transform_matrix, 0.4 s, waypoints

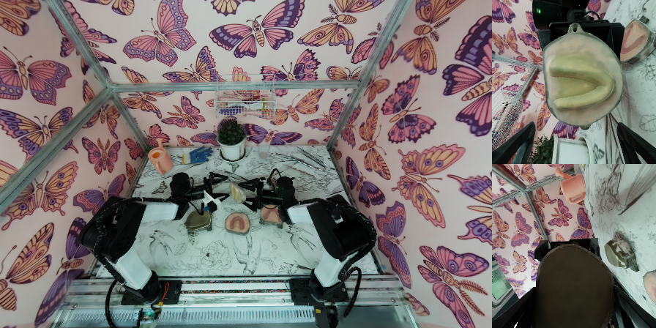R 325 -28 154, 22 97 -8, -34 0 -94, 85. L 355 40 155, 27 -96 -10, -31 1 -95, 95. Camera -49 -48 798, 64 0 -77, -1 -100 -1
right matrix: 0.913 -0.342 0.223 0.325 -0.238 -0.003 0.971 -0.028 -0.332 -0.940 -0.084 0.154; gripper: 0.085
left matrix: -0.912 -0.311 0.269 0.355 -0.286 0.011 -0.958 0.040 0.295 -0.950 -0.099 0.155; gripper: 0.095

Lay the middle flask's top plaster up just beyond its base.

right matrix: 0.914 -0.338 0.223 0.325 -0.238 -0.002 0.971 -0.028 -0.328 -0.941 -0.083 0.155; gripper: 0.060
left matrix: -0.906 -0.330 0.266 0.351 -0.285 0.008 -0.959 0.021 0.314 -0.944 -0.101 0.148
